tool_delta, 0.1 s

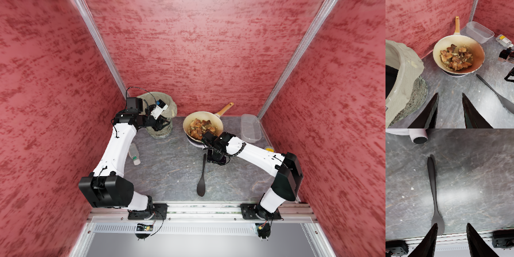R 135 673 293, 0 100 5, 99 1 -16, 42. L -144 484 451, 61 58 54, 67 -2 -74, 33. Camera 798, 1 77 63, 100 -1 0

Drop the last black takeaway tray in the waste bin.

R493536478497498498503 L500500500500500500499
